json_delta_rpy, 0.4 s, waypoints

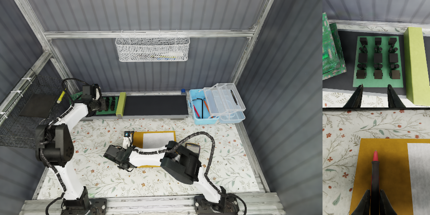R 274 121 55, 69 10 -71, 6 -100 -8, 12. L 526 305 145, 66 5 -75, 7 -100 -1, 33. Camera -118 -56 891, 63 -1 -78, -3 -100 -1

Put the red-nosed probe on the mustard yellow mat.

{"right": {"position": {"x": 1.8, "y": -8.0, "z": -32.0}, "rotation": {"roll": -4.6, "pitch": -1.0, "yaw": -0.5}, "grip": 0.00}, "left": {"position": {"x": 0.1, "y": -0.5, "z": -0.5}, "rotation": {"roll": 0.0, "pitch": 0.0, "yaw": -0.1}}}
